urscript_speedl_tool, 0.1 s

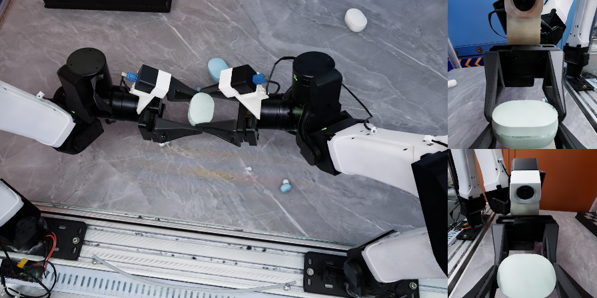R -27 537 324, -98 15 13, 11 -9 99, 59. L -45 558 328, 99 5 -11, -12 8 -99, 58. Camera 701, 0 91 42, 100 0 0

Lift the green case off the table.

speedl(in_tool([-0.001, 0.000, 0.000, -0.02, 0.27, 0.02]), a=5) # right
rq_move(108) # right
speedl(in_tool([-0.004, 0.000, 0.001, 0.00, 0.00, 0.00]), a=5) # left
rq_move(127) # left
